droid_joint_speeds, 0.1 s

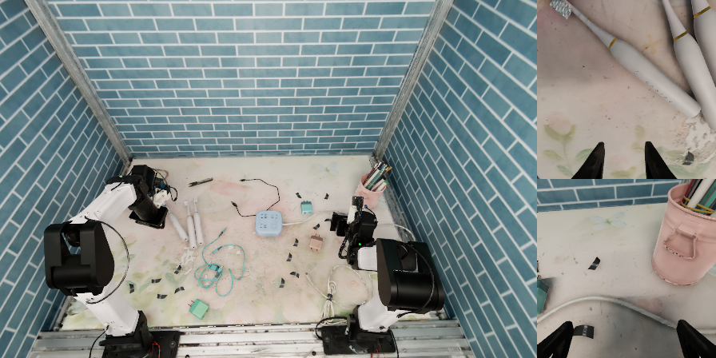R joints -7 90 21 41 -1 1, 377 -348 62, 88 -10 -47, -12 -99 -1, 92. L joints 2 102 77 -59 -1 18, 345 319 88, 10 2 -99, -28 -96 -5, 36. Camera -133 -47 881, 65 -2 -76, -3 -100 0

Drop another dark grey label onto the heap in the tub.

[0.00, 0.00, 0.00, 0.00, 0.00, 0.00, 0.00, -0.53, -0.53, -0.92, 0.17, 0.06, -0.21, 0.61]
